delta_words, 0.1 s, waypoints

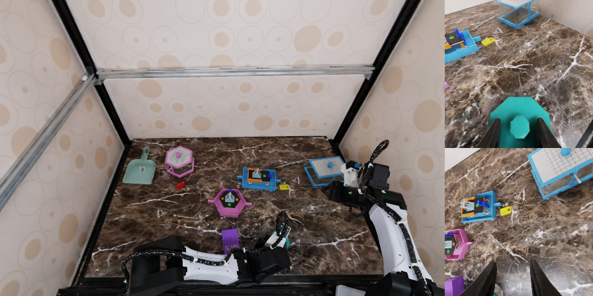R 382 710 431, -22 77 60, 91 38 -15, 37. L 191 803 287, 56 51 66, 76 0 -65, 36. Camera 907, -1 74 67, 100 1 0

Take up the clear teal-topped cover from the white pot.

R right 1 tipaway 0 open 1 L right 1 up 2 tipaway 0 close 1
